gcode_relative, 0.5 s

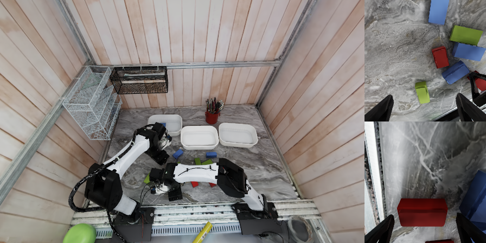R 109 100 32, 0 0 -100, 99 16 0, 84. L 253 182 127, 6 -5 -100, -65 -76 0, 82. Camera -121 48 897, 63 0 -78, -3 -100 -2

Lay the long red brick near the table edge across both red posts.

T1 G91 G1 X-0.8 Y0.4 Z-0.1 A0.0 B0.0 C0.0 S79.1
T2 G91 G1 X0.0 Y0.0 Z0.0 A0.0 B0.0 C0.0 S83.0
